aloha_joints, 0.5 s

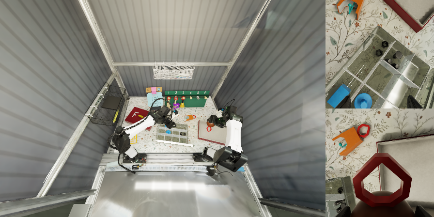R joints -28 66 66 -69 -19 -2, 238 -366 198, 45 14 -88, -31 -90 -30, 66. L joints -47 90 75 -39 20 5, 238 -34 182, 13 -63 -76, -87 -44 22, 62. Camera -147 49 897, 61 1 -79, -1 -100 -2
[-0.820, 1.573, 1.311, -0.677, 0.343, 0.089, 0.66, -0.496, 1.146, 1.151, -1.208, -0.338, -0.026, 0.71]

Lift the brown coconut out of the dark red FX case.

[-0.814, 1.478, 1.157, -0.323, 0.464, -0.217, 0.66, -0.350, 1.019, 1.162, -1.082, -0.564, 0.239, 0.27]
